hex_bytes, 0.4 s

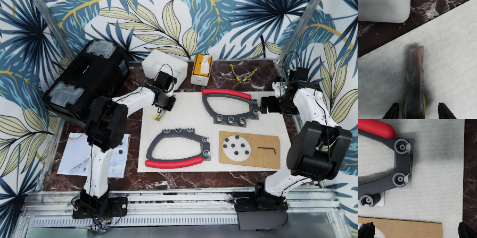R 390 758 474, 0 95 32, 100 1 -1, 92. L -56 856 573, 21 89 40, 89 0 -46, 44. Camera 887, -1 87 49, 100 1 0

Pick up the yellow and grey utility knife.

8008008008008008000007F67F480A800800800857
